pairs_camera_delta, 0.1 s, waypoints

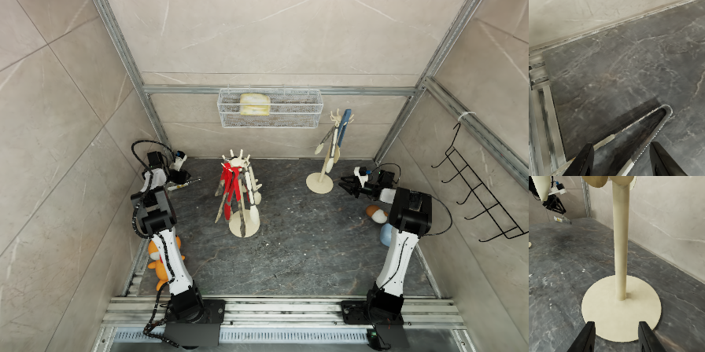R 376 27 1029, -87 -27 41, 48 -67 57, 37. L -401 -6 1072, 23 -2 97, 93 29 -22, 47. Camera 885, 1 -64 -77

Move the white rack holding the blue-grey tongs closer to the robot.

R: position x=+7 y=+3 z=+5 rotation rx=-0.1 ry=-1.2 rz=+0.0 grip=+1 | L: position x=+0 y=+0 z=+0 rotation rx=+0.1 ry=+0.0 rz=+0.0 grip=+1
